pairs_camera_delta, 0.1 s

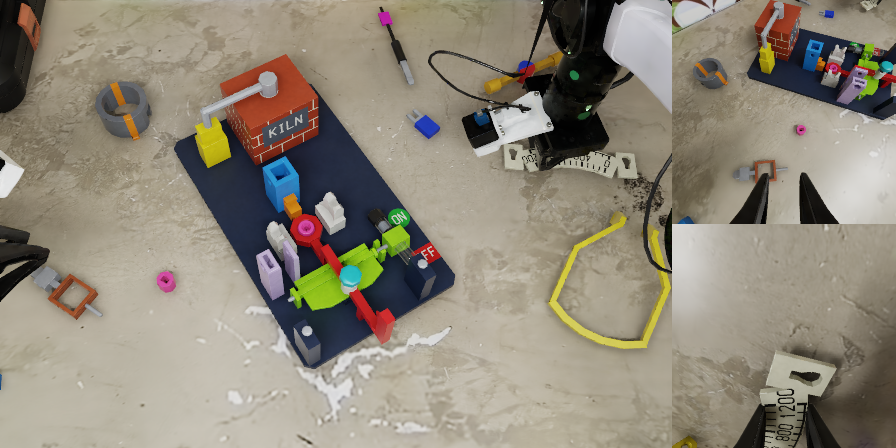R 253 -87 818, -2 46 89, -20 -87 44, 30. L -267 22 573, 45 -19 87, 78 56 -28, 22. Camera 709, 2 -46 -89

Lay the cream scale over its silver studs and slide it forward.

R: position x=-4 y=-15 z=-59 rotation rx=-2.2 ry=+1.8 rz=+3.3 grip=-30 | L: position x=+0 y=+0 z=+0 grip=+1
